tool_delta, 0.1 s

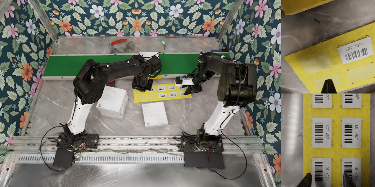R 246 807 467, -41 91 -4, -9 0 100, 41. L 6 799 461, 2 100 5, 96 0 -28, 0. Camera 838, -1 88 48, 100 1 0

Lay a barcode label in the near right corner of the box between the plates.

R502494497501501500499 L500498502502500500500
